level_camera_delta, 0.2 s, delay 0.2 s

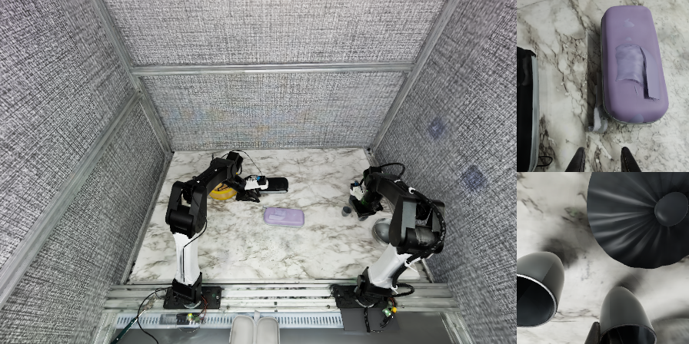R 421 837 445, 4 100 0, 98 -4 17, 5. L -21 787 508, 68 72 -11, -13 -3 -99, 26. Camera 885, -2 77 64, 100 2 0

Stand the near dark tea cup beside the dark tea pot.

R502501502500500498495 L500500500500500500501
